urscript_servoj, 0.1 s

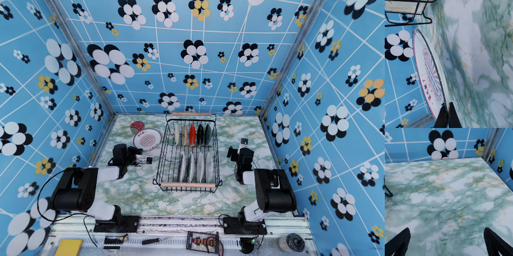R joints 0 89 22 43 8 4, 385 -331 93, 90 -15 -41, -16 -99 0, 93. L joints -1 88 26 28 13 99, 376 259 76, 80 -24 -55, -52 16 -84, 5. Camera -121 -51 901, 63 0 -77, 1 -100 1
servoj([-0.0032, 1.5492, 0.3778, 0.7530, 0.1423, 0.0623]) # right
rq_move(0) # right
servoj([-0.0141, 1.5409, 0.4597, 0.4909, 0.2208, 1.7341]) # left
rq_move(242) # left

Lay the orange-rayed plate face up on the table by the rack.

servoj([-0.0194, 1.6408, 0.4196, 0.6034, 0.2095, 1.7148]) # left
rq_move(255) # left
